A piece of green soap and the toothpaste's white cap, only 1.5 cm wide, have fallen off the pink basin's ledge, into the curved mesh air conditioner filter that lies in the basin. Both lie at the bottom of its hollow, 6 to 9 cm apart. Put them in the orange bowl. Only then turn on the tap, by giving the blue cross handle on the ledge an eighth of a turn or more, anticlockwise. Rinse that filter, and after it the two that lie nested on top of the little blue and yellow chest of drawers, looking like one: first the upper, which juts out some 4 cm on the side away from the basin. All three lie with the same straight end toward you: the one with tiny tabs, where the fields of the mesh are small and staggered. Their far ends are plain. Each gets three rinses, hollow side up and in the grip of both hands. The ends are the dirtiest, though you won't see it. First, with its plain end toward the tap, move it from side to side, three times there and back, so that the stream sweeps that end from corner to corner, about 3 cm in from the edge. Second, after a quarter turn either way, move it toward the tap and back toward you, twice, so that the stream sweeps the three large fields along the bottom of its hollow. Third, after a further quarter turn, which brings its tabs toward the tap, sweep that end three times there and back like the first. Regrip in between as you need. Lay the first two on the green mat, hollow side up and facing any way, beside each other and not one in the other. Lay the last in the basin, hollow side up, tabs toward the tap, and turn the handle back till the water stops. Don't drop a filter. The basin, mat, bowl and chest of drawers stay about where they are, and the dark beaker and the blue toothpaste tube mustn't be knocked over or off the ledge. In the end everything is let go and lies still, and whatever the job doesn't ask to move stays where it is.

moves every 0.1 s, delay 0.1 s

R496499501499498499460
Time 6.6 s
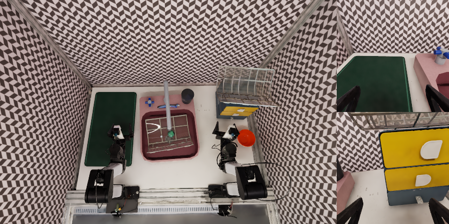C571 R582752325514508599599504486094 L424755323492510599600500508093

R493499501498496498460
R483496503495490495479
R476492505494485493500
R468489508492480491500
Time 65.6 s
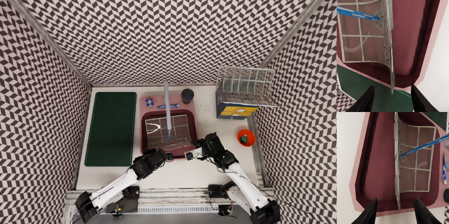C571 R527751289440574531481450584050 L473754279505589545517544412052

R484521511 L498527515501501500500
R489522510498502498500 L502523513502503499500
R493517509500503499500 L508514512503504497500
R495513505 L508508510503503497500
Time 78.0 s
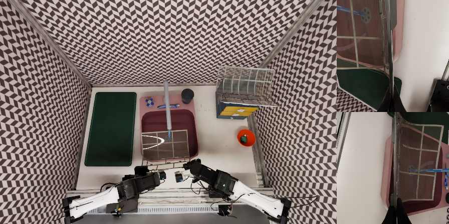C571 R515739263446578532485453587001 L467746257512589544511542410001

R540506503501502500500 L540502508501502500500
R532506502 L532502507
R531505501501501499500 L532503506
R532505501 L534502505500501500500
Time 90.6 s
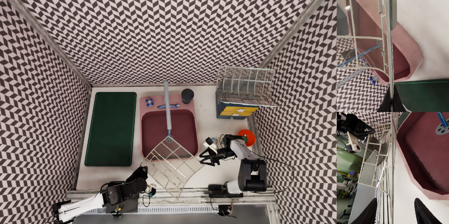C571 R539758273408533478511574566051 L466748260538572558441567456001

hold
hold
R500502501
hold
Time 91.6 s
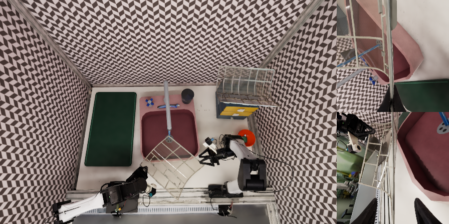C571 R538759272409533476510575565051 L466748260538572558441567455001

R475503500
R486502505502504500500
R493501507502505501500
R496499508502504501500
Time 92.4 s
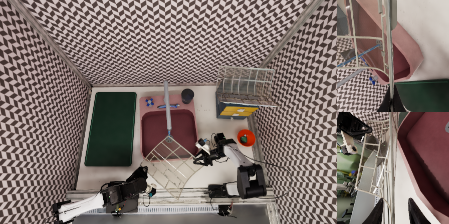C571 R530760271409534475511575565023 L466748260538572558441567455001

R499498501502500501488
R500500500501500500496
hold
hold
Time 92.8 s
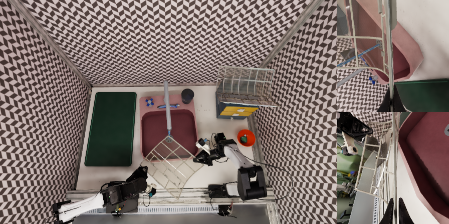C571 R530760272409534476511575566005 L466748260538572558441567455001

L500500500500501500540
L500500500500501500540
L500500500501501500537
L500499500501501500512
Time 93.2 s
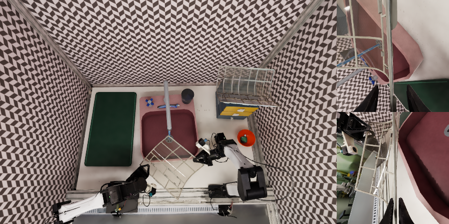C571 R530760272409534477511574566005 L466748260538572558441567455042

L500499500501501500506
hold
hold
hold
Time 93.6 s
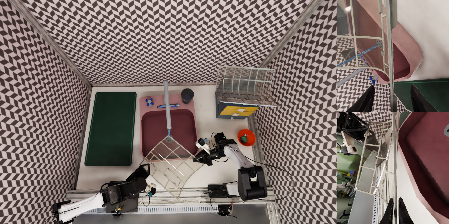C571 R530760272409534477511574566005 L466748260538572558441567456051

L498496496
L496491492
L491479485
L485470481
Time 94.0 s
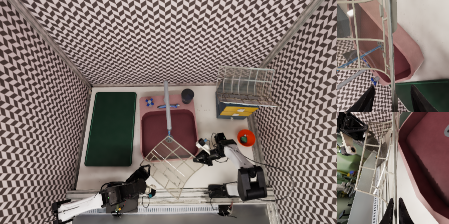C571 R530760272409534477511574566005 L467746258541571557440568457051

L483478486499495502500
R500500500499501500496 L480487492499493504500
R500499500 L479496496500491507500
R500497499497504500496 L483498498491476493500
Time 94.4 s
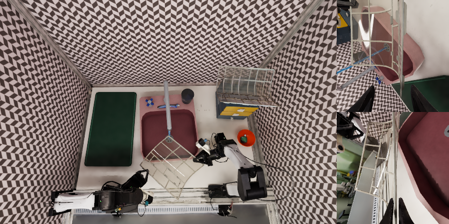C571 R530760272409534477511574567005 L466738253544570555442570458051

R500496499496506500496 L487499501482460477500
R500494499495509500496 L488501505475445465500
R499493502494511501496 L490501505472439459500
R498491503493513501496 L492500505470436456500
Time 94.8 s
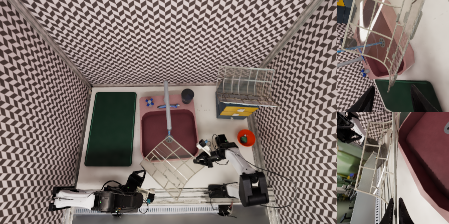C571 R531759270408535480515576564005 L464737251541572556473568432051

R497489505493515502496 L493500504469435454500
R496487506492515503496 L494500504469435453500
R495486507492515503496 L494500504469434453500
R494486508491515503496 L494500504469434452500
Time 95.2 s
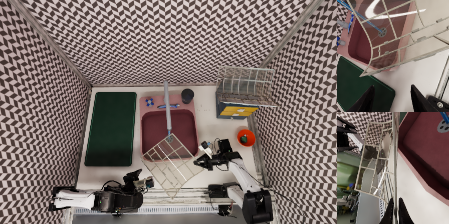C571 R531757268407535490524579557005 L463738251540572557544539419051

R494486508492515503496 L494500504468434452500
R494486509492515502496 L496497504476449463500
R495486511493516501496 L498494503484463475500
R495487512493517500496 L502488503488473481500
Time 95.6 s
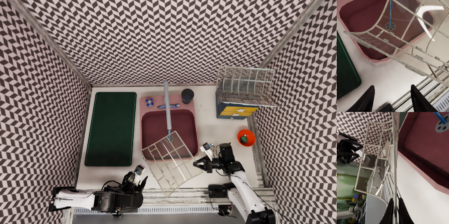C571 R530753266405533499528584546005 L463738251539573557588490453051

R494488512493517500496 L503484503490476484500
R494487512494518500496 L503484504491477486500
R494487514494518500496 L503484504491478486500
R494486515495519500496 L501485504491478487500
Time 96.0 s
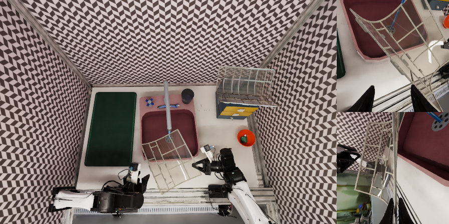C571 R528751265406534507534587535005 L467732251541572557591467476051

R494485516495520500496 L501486504491478487500
R493485516496520501496 L501486504491479487500
R494484517497521501496 L501487505491478488500
R495485519498519502496 L501490506492480489500
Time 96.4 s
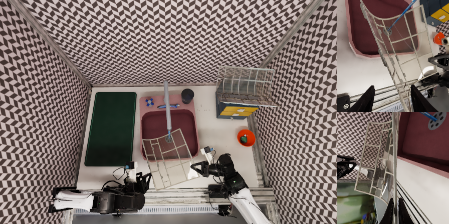C571 R526748263408536515539589524005 L470726251543571556586450497051

R497485521500518502496 L501494507494483492500
R498484522502515502496 L499498508496486495500
R498482520504512503496 L499502508498490497500
R498481518506510504496 L500504508499493499500
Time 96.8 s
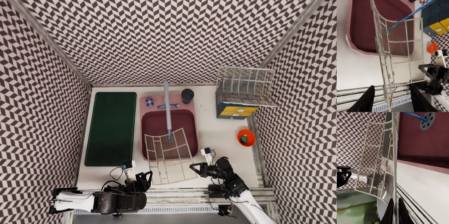C571 R525749263411540522544589513005 L471723252542570557580442513051

R497479517507508504496 L501506509500495500500
R497478516508507505496 L501509508500497502500
R497478516508506505496 L500510505500499503500
R497478515508506505496 L499510502500500504500
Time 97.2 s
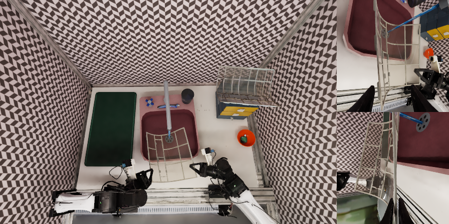C571 R525749264412542524545589510005 L472723254542569559576438518051

R497477513508504505496 L498509501500500505500
R496479511508503505496 L497509502501500505500
R497483508507501504496 L496509502501500505500
R498490505505501503496 L496509502501500505500
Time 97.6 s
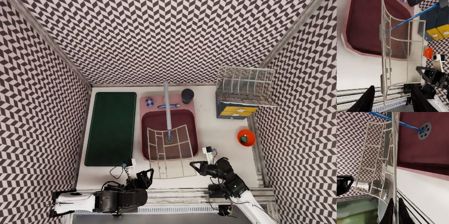C571 R525746267413539530543589512005 L473723254543569558576438518051

R499495502 L496507502500499505500
L497504501500499503500
L497503501
L497503500
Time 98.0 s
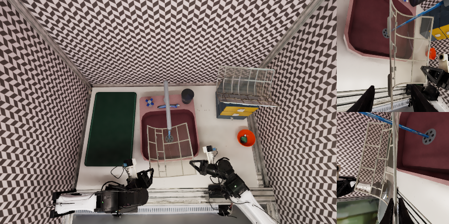C571 R525743268412536532542590515005 L473725254541570558578440518051

R500502499 L498502500
R500501499 L498502500
R500501499
hold
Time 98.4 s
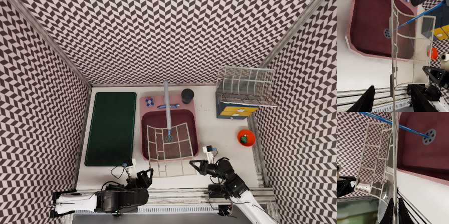C571 R525743268412536532542590515005 L472725254540571558579441518051

hold
hold
R500502499
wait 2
R500502499
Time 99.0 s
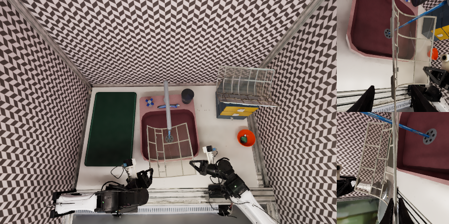C571 R525743268412535532541590515005 L472725254539571558579441518051

R500502500
R500502500
R501502500
R501502500
R501502500
R500502500 L506508509501500501500
R500502500 L511516518502500502500
R501502500 L514518521
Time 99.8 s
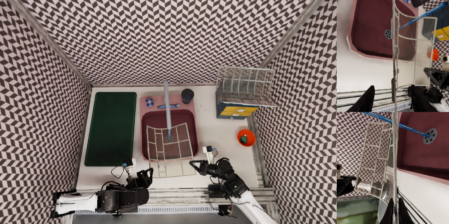C571 R525743268412535532541590515005 L472727256537571560579442520051

R500502500 L518514516501504499500
R500502500 L518504507501506496500
L515498502501506495500
R500502500 L512494499500505496500
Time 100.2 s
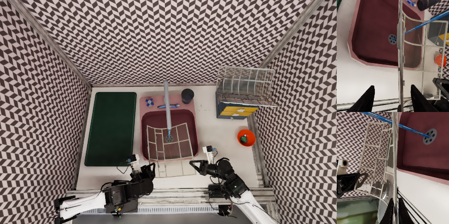C571 R525743268412535532541590515005 L474733261533572561581445520051

L508495499500503496500
L506496499500502497460
L506496499500502497460
L505496499500502498468
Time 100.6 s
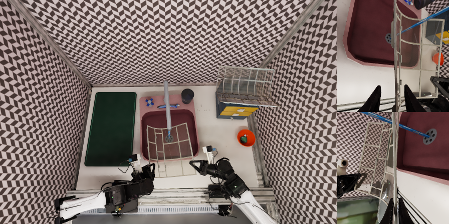C571 R525743268412535532541590515005 L475732261536571561580443518022

L503497499499502498488
hold
hold
hold
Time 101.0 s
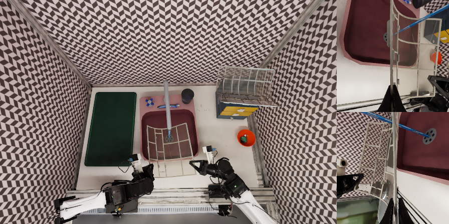C571 R525743268412536532542590515005 L476732261537570561580442518001

hold
R500502498499500499496 L501501498
R500503496498500499496 L500503498498501499500
R498503512 L498503513
R496503527 L497503528
R494501539 L496501540
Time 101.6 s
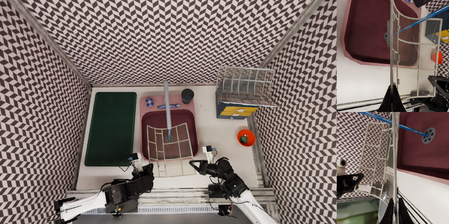C571 R524744269412537531542590512005 L475733263537572558580443520001

R496496532 L498498532502502499500
R497494533503499499496 L499496534504503499500
R498495536503500499496 L499495538505503499500
R497495544503500499496 L498495545504503499500
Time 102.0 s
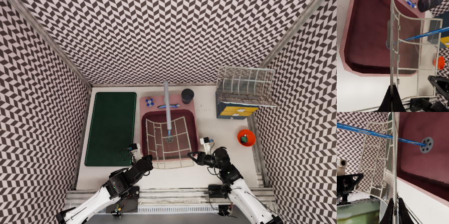C571 R522746280412538530542590510005 L474734274537574557580443522000

R497494534504500500496 L499494535504502500500
R497492534504500500496 L499490535505503500500
R496489538505500500496 L498487539506503500500
R494490547504500500496 L497488547506502499500
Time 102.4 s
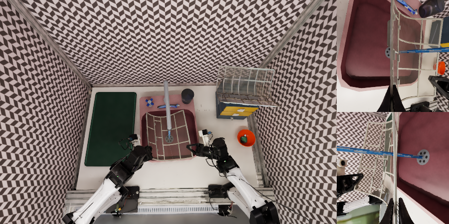C571 R521747291413539529543590509005 L473736285537575556580444522001

R496491537504500500496 L499489537506502499500
R497492536504500500496 L500489536506502499500
R497490539504500500496 L499488539506502499500
R495490548504500501496 L498487548506502499500
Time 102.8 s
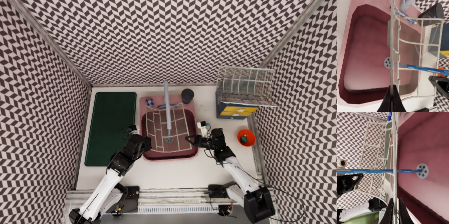C571 R520747303413539529543590509005 L471736297537574556580444522001

R497492537503500500496 L499489538506502499500
R501493507503500500496 L503490508505502499500
R504492479 L506489480505502499500
R506493462 L507490464504501499500
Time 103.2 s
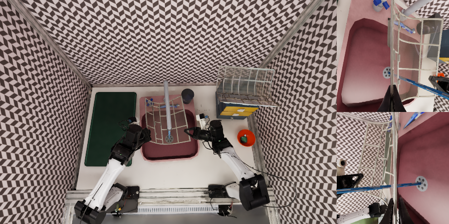C571 R519746312413538530543590510005 L470735305537574557580444521001

R505495467 L504492467503500499500
R503499466 L502496465
R504503463 L503500463
R506505455 L504503455
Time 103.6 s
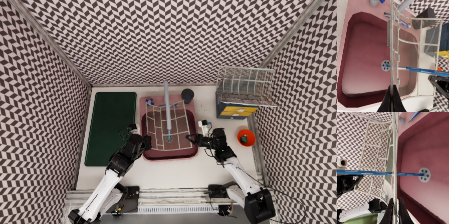C571 R521744301413537532542590513005 L472733295538571559580443518001

R504502465 L502501465
R503503465 L502501465
R504505462497499499496 L503503462
R506506454496499499496 L504504455
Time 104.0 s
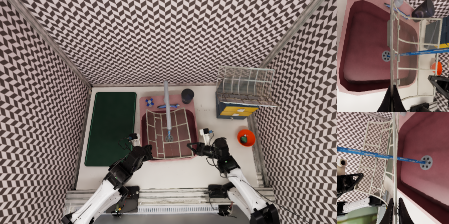C571 R522743290412536532542590514005 L473732283538571560580443517001

R504504465497500499496 L502503465
R504505465496499499496 L502504465
R504506462496499498496 L503506462497498499500
R506506454496500498496 L504506456498498499500
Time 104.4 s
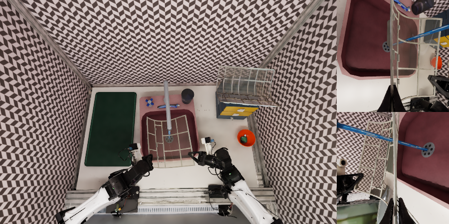C571 R523743278412535532542590515005 L475732272538570560580443517001

R505506464496500498496 L503505466
R501506495495500498496 L499505496498498499500
R496504522496499499496 L495504523497497499500
R493502538497499499496 L495503538
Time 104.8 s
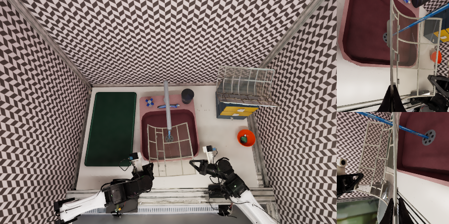C571 R524744270412536532542590514005 L476733263538571559580443518001

R496498531 L498500532
R497495533 L499497534504502499500
R498495536 L499495538505503499500
R496494545503500500496 L498494545505502499500
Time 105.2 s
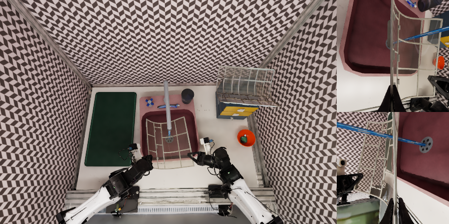C571 R522746280412538530542590510005 L474734274537574556580443522001

R496492536503500500496 L499494535504502500500
R497491535504500501496 L499490536505503500500
R497489538504501501496 L499487540506503500500
R495490547504500501496 L498488547506502499500
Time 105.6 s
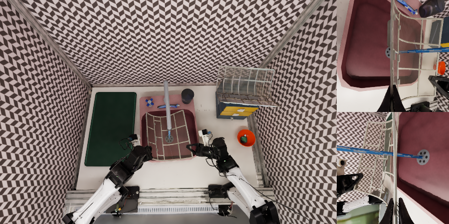C571 R521747291413539529543590509005 L472736285537575555580444522001

R496490537504500500496 L499489537506502499500
R496490537504500500496 L499488537506502499500
R496489540504500500496 L499487540506502499500
R495490548504500501496 L498488548506502499500
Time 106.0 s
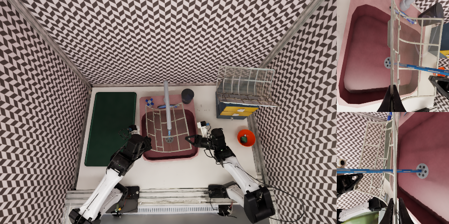C571 R520747303413539529543590510005 L471736297537574556580444522001

R497492537503500501496 L500490538505502499500
R501493506 L503490507505502499500
R504491479 L506490480505501499500
R505492463 L506490464505501499500
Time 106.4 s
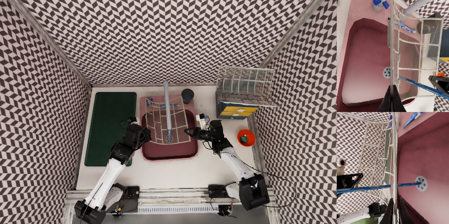C571 R519747311413538530543590510005 L470735305537574556580444521001

R505494468 L503492468504500499500
R503497467 L502495466
R504501464 L503499463
R506503455 L504502455
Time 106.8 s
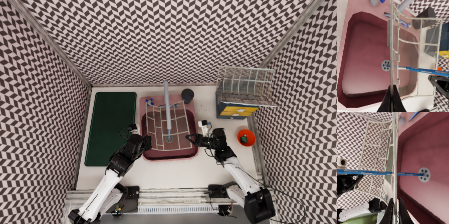C571 R521744301412536532542590514005 L472733295538571559580443518001

R504501465 L502500465
R504502465497500499496 L502501465
R504504462496500499496 L503504463
R505506456496500499496 L504505457497498499500
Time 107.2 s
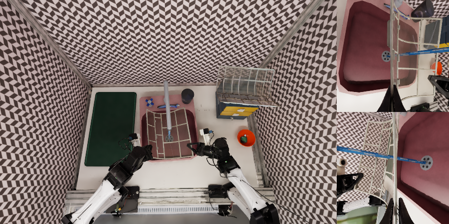C571 R522743290412535532542590515005 L473732283538571560580443517001

R504504465496500499496 L502504465498498499500
R503505471495500498496 L502504471498498499500
R503506474495499498496 L501506474497498499500
R503506475496500498496 L502505476498498499500
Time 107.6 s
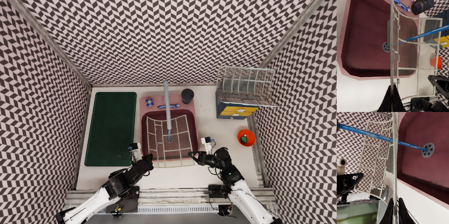C571 R523743279412536532542590515005 L475732272538571560580443517001

R503506478496500499496 L502505479
R502506482496500499496 L501505483
R502505485496500499496 L501505486
R502504487497500499496 L501504488
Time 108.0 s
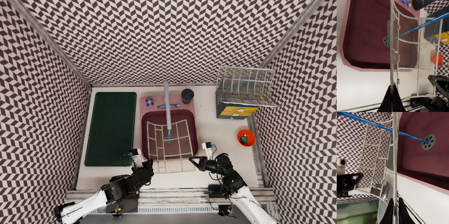C571 R524743272412536532542590515005 L475732266538571560580443517001

R502503488497500499496 L500504489
R501503489 L500503490
R501502489 L500503490
R501502491 L500503492
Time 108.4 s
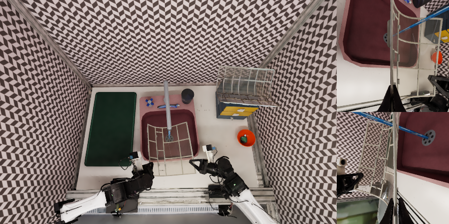C571 R524744269412536532542590514005 L476732263538571559580443518001

R501502494 L500503495
R500501497 L500502497
R500501498 L500502498
L500502499
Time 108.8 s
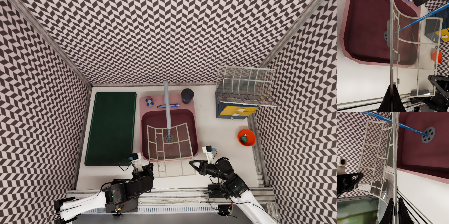C571 R525744268412537531542590514005 L476733261538571559580443518001

hold
hold
hold
hold
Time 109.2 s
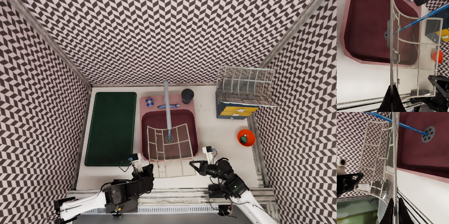C571 R525744267412537531543589513005 L476733261538572559580443519001

hold
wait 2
R500499500500500500540
R500499500500500500540
R500499500501500500534
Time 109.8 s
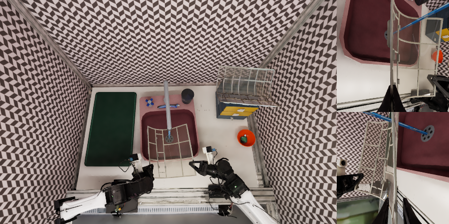C571 R525744267413537531542590512030 L476734261538572558580443518000

R500499500501500500509 L500498501
L500498501
L499498501
L499498501
